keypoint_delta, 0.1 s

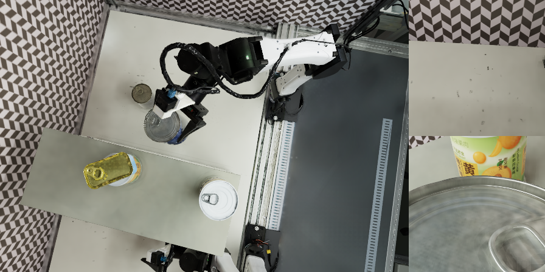R -93 633 88, -61 36 -71, -73 11 68, 84. L -202 918 -280, -98 16 9, 10 0 100, 95. Camera 1038, -1 100 10, 100 1 0

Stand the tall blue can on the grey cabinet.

R513471501471483521525463461 L500500500500500500500499500
